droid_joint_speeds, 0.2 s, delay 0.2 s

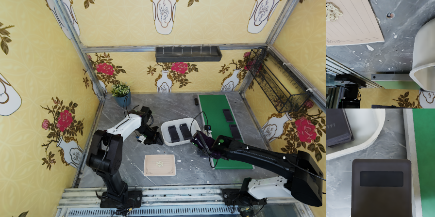R joints 53 78 51 -48 26 54, 223 -132 122, 50 -7 -86, -10 -99 2, 47. L joints -18 100 69 -61 40 -94, 252 104 122, -22 -61 -76, 96 -28 -6, 3. Camera -119 85 871, 64 0 -77, -2 -100 -2

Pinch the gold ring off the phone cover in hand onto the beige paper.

[-0.41, -0.38, -0.29, 0.07, -0.14, -0.40, 0.97, 0.00, -0.14, -0.30, 0.15, -0.12, 0.00, 1.00]
